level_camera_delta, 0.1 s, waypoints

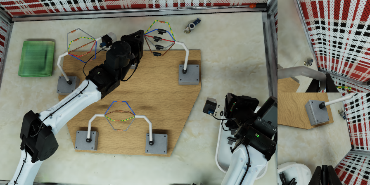R 179 797 190, -19 67 71, 31 -65 70, 10. L -106 788 432, 37 34 86, 11 -94 33, 10. Camera 942, -14 95 26, 99 14 0

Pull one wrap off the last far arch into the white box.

R529555449484507497490 L500497500500498501490
